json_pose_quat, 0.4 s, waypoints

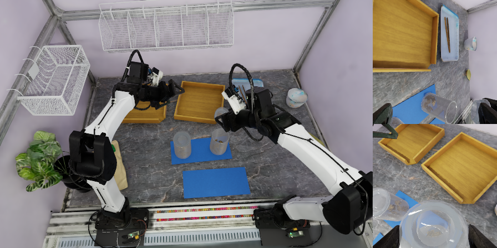R 331 -92 220, 55 54 -64, 61 -78 -14, 71. L 432 102 215, 37 -71 -60, -5 -66 75, 90. Camera -126 38 888, 53 2 -85, 0 -100 -2
{"right": {"position": [0.331, -0.092, 0.220], "rotation": [0.197, -0.864, -0.269, -0.378], "gripper": 0.071}, "left": {"position": [0.432, 0.102, 0.215], "rotation": [0.411, 0.892, 0.055, 0.182], "gripper": 0.090}}

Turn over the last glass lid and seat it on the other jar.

{"right": {"position": [0.312, -0.092, 0.200], "rotation": [0.110, -0.905, -0.323, -0.253], "gripper": 0.060}, "left": {"position": [0.435, 0.121, 0.201], "rotation": [0.360, 0.908, 0.047, 0.206], "gripper": 0.091}}
